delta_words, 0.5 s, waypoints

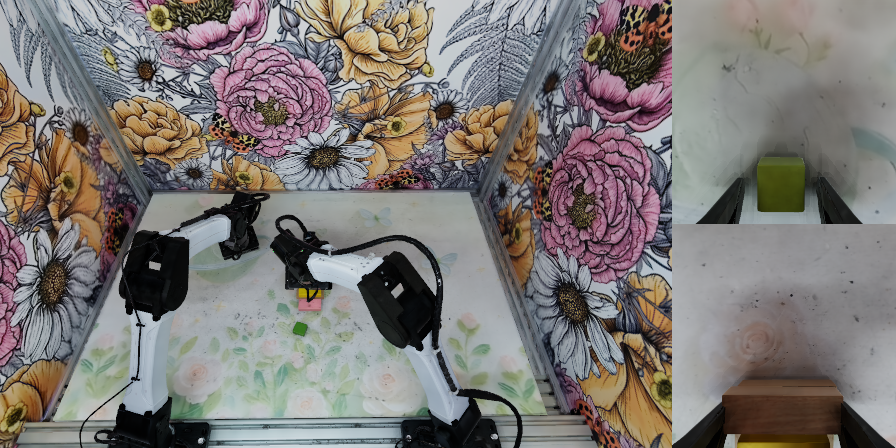R -67 849 519, -2 91 41, 100 1 1, 74. L -281 867 635, -17 92 36, 91 1 41, 53. Camera 884, 0 76 65, 100 0 0

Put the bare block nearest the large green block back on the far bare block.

R down 2 near 1 tipaway 0 close 35 L away 2 tipaway 0 close 5
